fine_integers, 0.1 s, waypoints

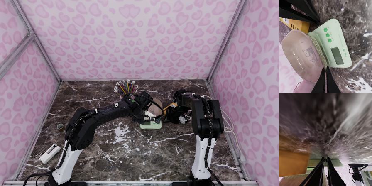R 373 -211 16, 0 49 -87, -100 0 0, 9. L 372 -77 66, 32 -25 -91, -84 38 -40, 5. Camera -132 -66 886, 64 2 -76, 1 -100 -2
37277,-21101,1648,-19318,19343,5058,890,37201,-7671,6596,-15742,24833,-5844,452

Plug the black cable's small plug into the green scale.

37218,-19084,2119,-19340,19256,4966,0,36868,-8864,6686,-15753,24839,-5831,0
